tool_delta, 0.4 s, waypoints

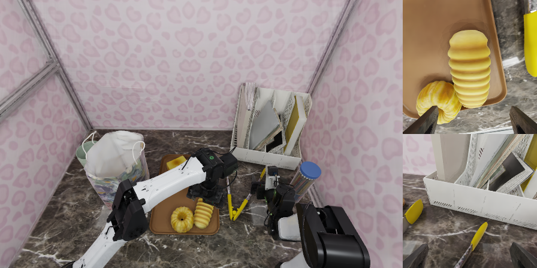R 277 713 466, -1 25 97, 100 -7 3, 93. L 32 709 351, -1 100 0, 95 1 -33, 85. Camera 810, 1 71 71, 100 -2 0

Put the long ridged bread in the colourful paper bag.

R500500500 L506498564503497502501
